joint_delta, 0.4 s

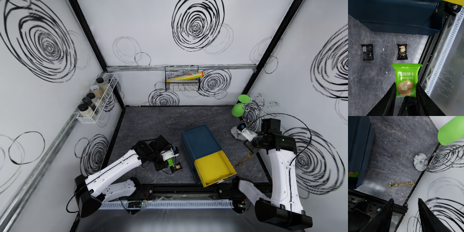R joints -16 56 73 -78 0 -54, 200 -359 268, 46 -12 -88, 52 -77 38, 49. L joints -49 61 55 -67 12 17, 118 122 171, 4 -35 -93, -93 -36 9, 38. Camera -129 73 893, 65 -1 -76, -1 -100 0

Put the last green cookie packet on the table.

R500500500500500500501 L638577495585527665498
